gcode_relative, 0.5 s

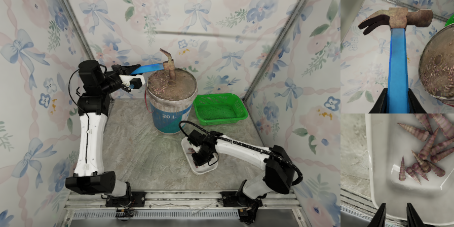R 165 -90 94, -6 8 -99, 45 -89 -10, 29. L 387 205 542, 70 -72 -1, -20 -19 -96, 25. Camera -119 78 884, 63 -1 -78, 0 -100 1

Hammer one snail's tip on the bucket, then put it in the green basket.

T1 G91 G1 X0.5 Y-2.3 Z-34.3 A-0.3 B0.1 C-0.1 S28.8
T2 G91 G1 X-0.7 Y-1.1 Z0.1 A0.0 B0.0 C0.0 S0.0
